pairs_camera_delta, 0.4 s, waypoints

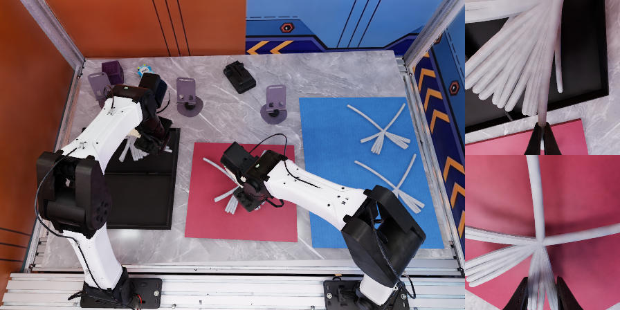R 54 115 840, -5 33 94, 75 -60 26, 29. L -204 -23 874, 3 40 92, 35 -86 36, 4. Camera 863, -2 -40 -92

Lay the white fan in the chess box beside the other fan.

R: position x=+3 y=+0 z=-5 rotation rx=+0.0 ry=+0.5 rz=-0.4 grip=-29 | L: position x=-26 y=-19 z=+0 rotation rx=-0.2 ry=-1.9 rz=-4.4 grip=-4
